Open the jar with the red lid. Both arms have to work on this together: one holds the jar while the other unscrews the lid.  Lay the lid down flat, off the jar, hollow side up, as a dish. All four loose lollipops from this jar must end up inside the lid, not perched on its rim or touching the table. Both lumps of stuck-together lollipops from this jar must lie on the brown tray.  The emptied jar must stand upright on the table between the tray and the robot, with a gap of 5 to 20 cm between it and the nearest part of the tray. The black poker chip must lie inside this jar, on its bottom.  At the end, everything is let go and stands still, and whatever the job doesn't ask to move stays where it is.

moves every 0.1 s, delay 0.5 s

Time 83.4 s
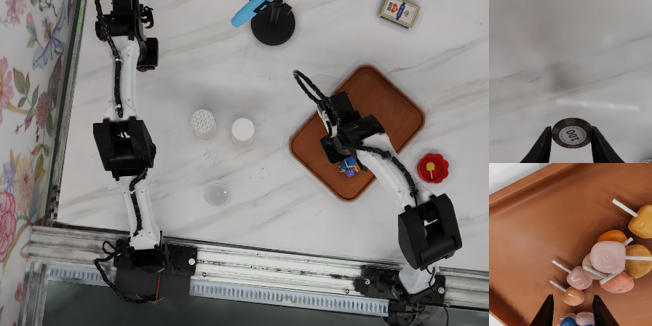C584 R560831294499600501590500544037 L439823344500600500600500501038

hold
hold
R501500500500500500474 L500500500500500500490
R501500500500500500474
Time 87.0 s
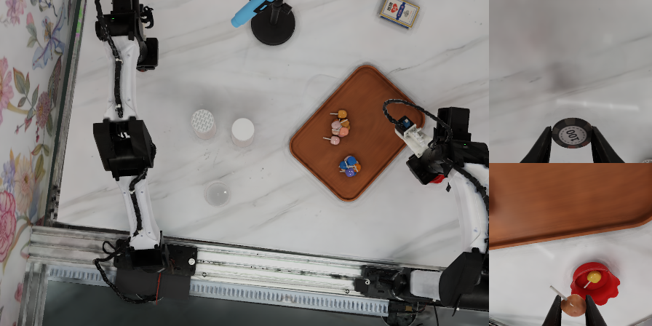C584 R607816283500600504579498562022 L439823344500600500600500501038

R513497492498497499490
R511497493498498499490 L500500500500500500490
R511497493
R511497493 L500500500500500500504
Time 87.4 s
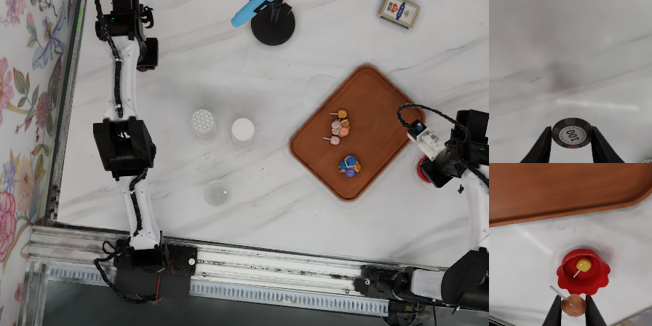C584 R614816282500600503577498564022 L439823344500600500600500501038

R511498494498498500490
R509498494
R506497495 L500500500500500500490
R503497496
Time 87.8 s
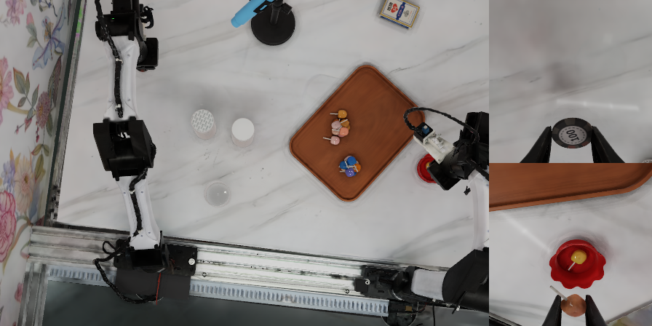C584 R617816280500600502576498565022 L439823344500600500600500501038

R502497497 L500500500500500500504
R502497497
R502497497
R502496498 L500500500500500500490
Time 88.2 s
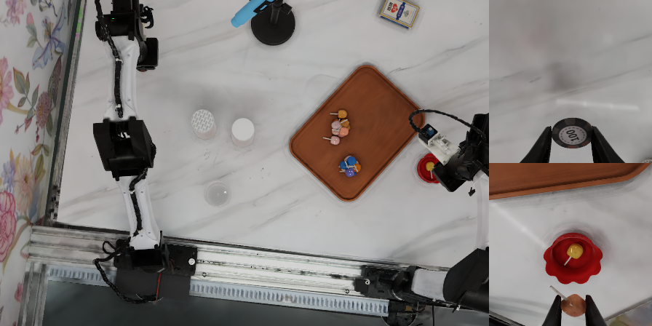C584 R620816279500600501576499565022 L439823344500600500600500501038

R502497499
R502497501 L500500500500500500504
R501497502
R501498502
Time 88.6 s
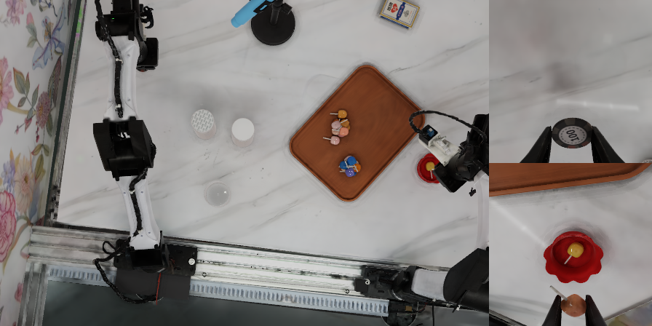C584 R620816279500600501575499566022 L439823344500600500600500501039

hold
L500500500500500500490
hold
R500509501 L500500500500500500504
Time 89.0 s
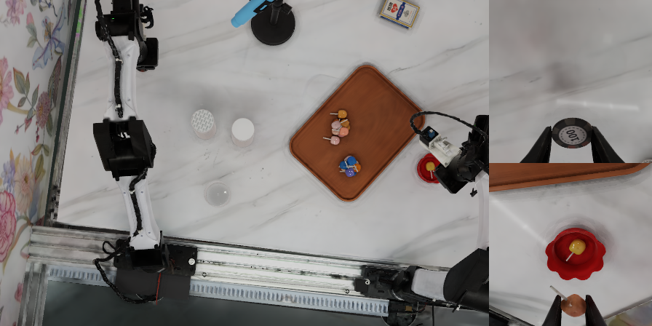C584 R621816278500600500575500566022 L439823344500600500600500501038

R501518502
R501529503
R500539501 L500500500500500500490
R500537501
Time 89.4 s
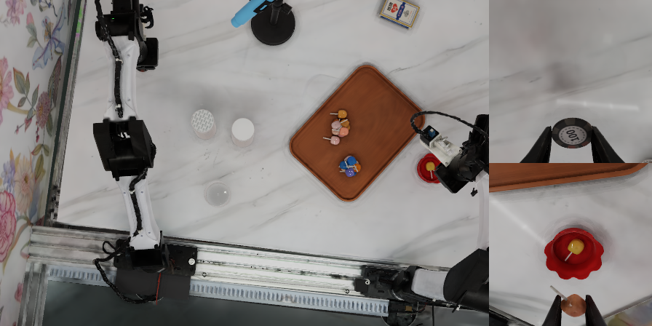C584 R621816278500600500575500566022 L439823344500600500600500501038

R501531503 L500500500500500500504
R501520505
R501512504
R500508501501500500514
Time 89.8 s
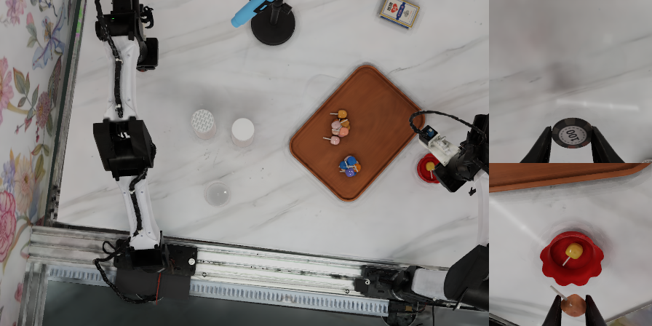C584 R621820279500600500575500566022 L439823344500600500600500501038

R499507499500500500508 L500500500500500500490
R499507497 L500500500500500500504
R498507497
R498506497
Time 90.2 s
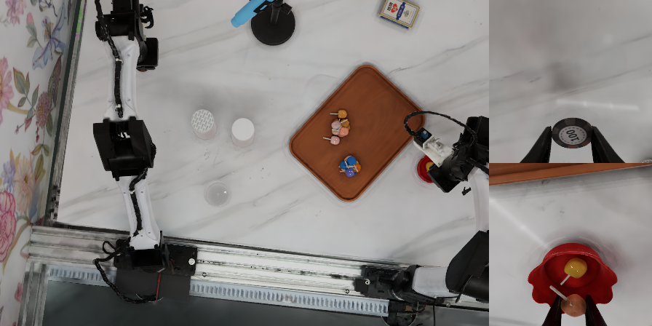C584 R621827279501600499575500566022 L439823344500600500600500501039

R499504498 L500500500500500500490
hold
R499491500 L500500500500500500504
R499480499
